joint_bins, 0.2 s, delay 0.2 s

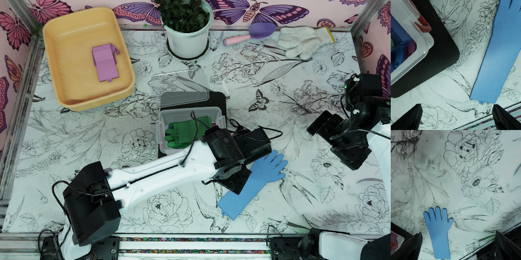R joints -6 81 69 -73 2 39, 251 -340 153, 9 -4 -99, -71 -70 -3, 91. L joints -64 118 100 -67 -4 -32, 193 -66 100, 10 -6 -99, -52 -85 0, 88. Camera 5 5 864, 38 0 -93, 0 -100 1

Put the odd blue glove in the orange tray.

125 130 130 128 127 126 255 125 138 142 125 129 131 240
